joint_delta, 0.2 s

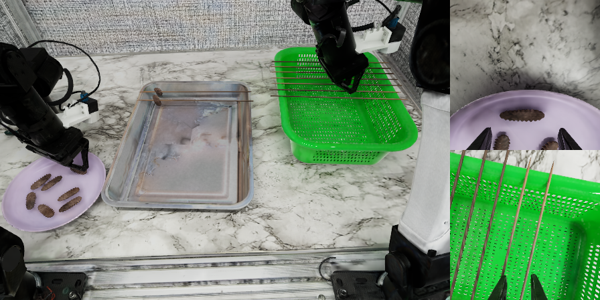R joints 13 114 99 -75 30 95, 385 -297 134, 9 -49 -87, -99 -15 -2, 19. L joints 0 86 50 -49 1 24, 254 299 45, 8 -3 -100, -42 -91 -1, 58. Camera -124 -39 500, 66 2 -75, 0 -100 -2

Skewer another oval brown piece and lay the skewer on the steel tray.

R481512515461524566499 L500514498512501493499
